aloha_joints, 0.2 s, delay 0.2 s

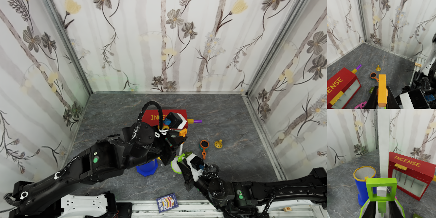R joints 90 56 32 13 50 9, 129 -5 256, 76 63 -15, 64 -77 0, 19. L joints -70 62 85 -42 -10 -6, 142 9 424, 48 -81 -33, -86 -52 2, 13. Camera -123 75 891, 63 -2 -77, -1 -100 1
[-1.217, 1.084, 1.475, -0.732, -0.168, -0.099, 0.13, 1.575, 0.980, 0.562, 0.218, 0.870, 0.150, 0.20]

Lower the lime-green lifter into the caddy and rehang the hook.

[-1.216, 1.088, 1.471, -0.730, -0.169, -0.099, 0.00, 1.583, 0.975, 0.559, 0.213, 0.877, 0.152, 0.38]
